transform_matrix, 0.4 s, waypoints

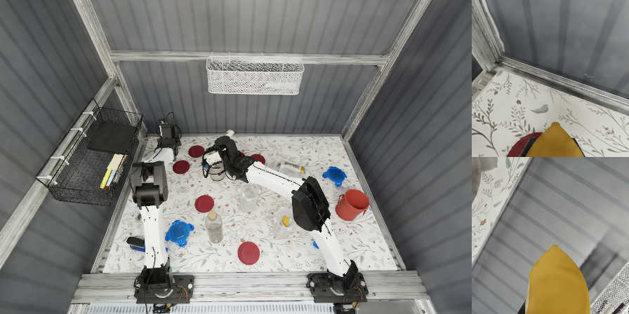R 510 105 210, 92 19 -34, 19 53 82, 25. L 649 396 92, 80 33 -50, 39 -92 2, 25. Camera -125 66 893, 63 -2 -78, -1 -100 1
right matrix: -0.333 0.191 0.923 0.510 0.825 0.533 0.187 0.105 -0.457 0.824 -0.335 0.210; gripper: 0.025
left matrix: 0.453 0.390 0.802 0.649 0.209 -0.921 0.329 0.396 0.866 0.019 -0.499 0.092; gripper: 0.025

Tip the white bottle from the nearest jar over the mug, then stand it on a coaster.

right matrix: -0.328 0.198 0.924 0.511 0.794 0.588 0.155 0.111 -0.513 0.784 -0.350 0.199; gripper: 0.013
left matrix: 0.473 0.404 0.783 0.643 0.206 -0.915 0.348 0.401 0.857 -0.003 -0.516 0.071; gripper: 0.046
